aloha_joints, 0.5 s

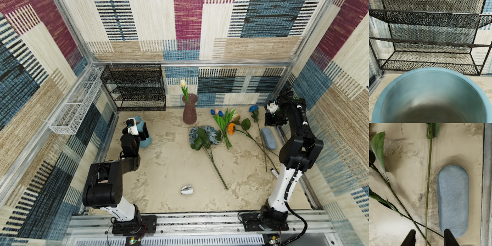R joints -17 125 124 -73 -4 -11, 467 -432 141, 26 -2 -96, -9 -100 0, 30. L joints 3 94 35 55 0 0, 459 328 174, 99 6 -9, 6 -100 1, 77. Camera -85 59 870, 62 0 -78, -2 -100 -2
[0.054, 1.643, 0.614, 0.953, -0.006, -0.004, 0.85, -0.292, 2.180, 2.158, -1.271, -0.064, -0.199, 0.33]

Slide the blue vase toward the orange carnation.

[-0.101, 1.487, 0.675, 0.737, -0.011, 0.000, 0.40, -0.292, 2.180, 2.158, -1.271, -0.064, -0.199, 0.33]
